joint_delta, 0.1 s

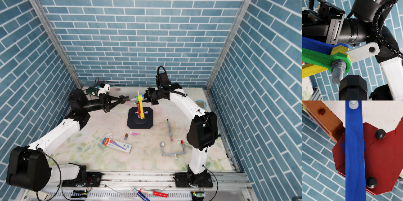R joints 24 106 97 -43 -40 98, 385 -16 242, 17 78 -60, -81 -23 -54, 13. L joints -10 73 48 27 65 -78, 300 93 336, 25 -97 2, -24 -4 97, 7. Camera -151 -63 861, 65 -1 -76, 0 -100 1

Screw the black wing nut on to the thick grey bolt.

R504499496506503498487 L493510490496483504493
